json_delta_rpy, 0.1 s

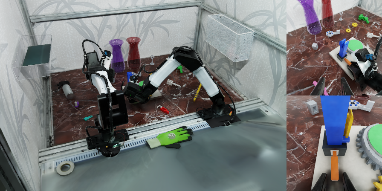R 278 92 29, 85 2 -52, 3 -100 1, 25. L 248 219 219, 70 -54 -47, -61 -79 0, 25. Camera -805 397 861, 76 -26 -60, -32 -95 0

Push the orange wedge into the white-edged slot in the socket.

{"right": {"position": {"x": -0.5, "y": 0.2, "z": 0.2}, "grip": 0.28}, "left": {"grip": 0.28}}
